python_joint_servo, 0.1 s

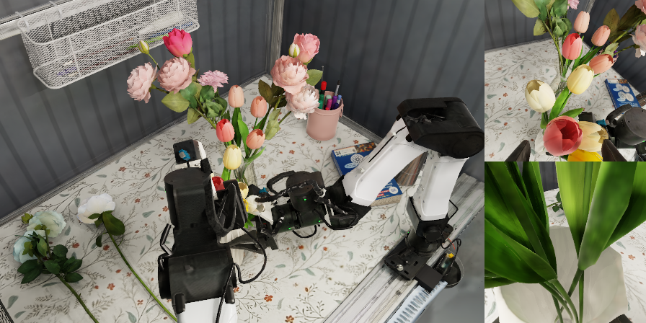R joints 50 96 32 47 0 -1, 278 36 127, 60 74 -29, 78 -63 0, 60. L joints -33 57 64 -33 14 -11, 250 97 335, 60 -68 -43, -63 -73 28, 58. Camera -115 385 891, 50 -48 -72, -69 -72 0
right.servo_j([0.870, 1.675, 0.560, 0.829, -0.008, -0.017])
right.gripper.move(0.060)
left.servo_j([-0.578, 0.989, 1.114, -0.581, 0.239, -0.197])
left.gripper.move(0.058)

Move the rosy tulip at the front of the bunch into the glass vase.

right.gripper.move(0.055)
left.servo_j([-0.602, 1.050, 1.079, -0.487, 0.215, -0.222])
